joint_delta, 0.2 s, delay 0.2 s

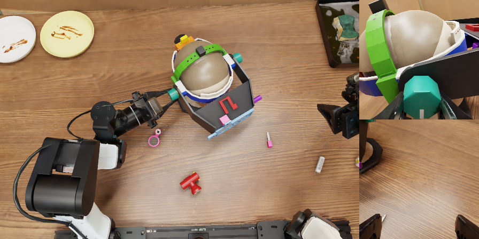R joints -35 70 60 -51 -42 -49, 296 -320 221, 69 33 -65, 43 -90 0, 65. L joints -7 105 28 74 54 22, 356 68 154, 48 -88 -1, -83 -45 -33, 28. Camera 36 34 888, 33 1 -94, -3 -100 -3

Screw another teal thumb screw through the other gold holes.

R500500500500500500501 L500500500497496658493
